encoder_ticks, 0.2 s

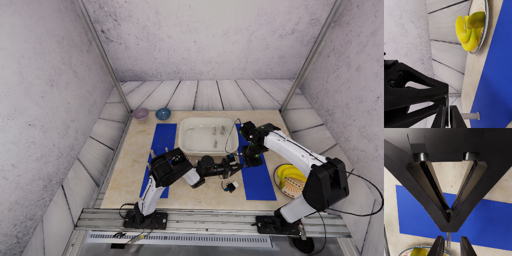R joints 26 89 73 -74 -3 -73, 241 -179 133, -2 5 -100, 99 16 -1, 15. L joints -54 121 46 75 26 89, 231 -145 121, 17 -99 -2, -1 1 -100, 3. Camera -157 50 862, 65 6 -76, 4 -100 -4
2345,3066,2881,1208,2016,1215,15,1433,3430,2569,2898,2340,3063,3

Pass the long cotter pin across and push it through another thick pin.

2336,3063,2921,1163,2016,1206,15,1434,3428,2568,2902,2340,3063,0
